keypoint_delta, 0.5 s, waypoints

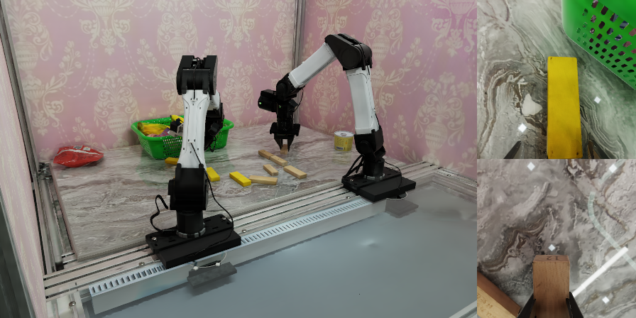R 172 452 1305, 7 96 27, 97 0 -26, 24. L -186 461 1222, -57 76 31, 34 -12 93, 49. Camera 492, 0 36 93, 100 1 0

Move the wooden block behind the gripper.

R496525499513501495490500500 L489512511505498508502503500
